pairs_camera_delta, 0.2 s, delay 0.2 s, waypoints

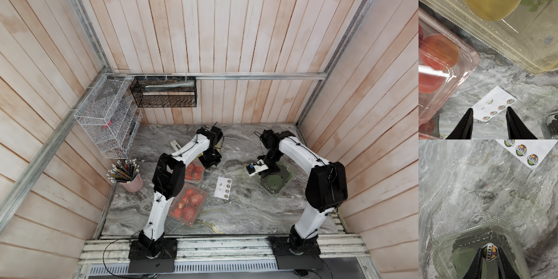R 260 175 868, -17 74 65, -37 -66 66, 18. L 15 145 937, 14 66 73, 87 -44 23, 39. Camera 901, 0 -64 -77

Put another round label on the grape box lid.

R: position x=+76 y=-20 z=+9 rotation rx=+3.5 ry=+4.4 rz=+8.6 grip=-7 | L: position x=+29 y=+47 z=-14 rotation rx=+5.3 ry=+19.2 rz=+26.4 grip=+5
